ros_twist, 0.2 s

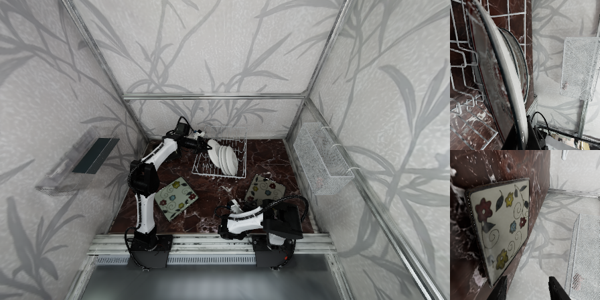R 152 -214 118, 77 -50 -40, 36 -17 92, 40. L 457 24 223, 7 -90 -44, -5 -44 90, 5. Camera -127 -72 905, 64 1 -77, 0 -100 -1

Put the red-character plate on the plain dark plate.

right_twist: {linear: {x: 0.000, y: 0.000, z: 0.000}, angular: {x: 0.00, y: 0.00, z: 0.00}}
right_gripper: {position: 0.040}
left_twist: {linear: {x: -0.001, y: 0.080, z: 0.086}, angular: {x: -0.08, y: -0.07, z: -0.05}}
left_gripper: {position: 0.000}
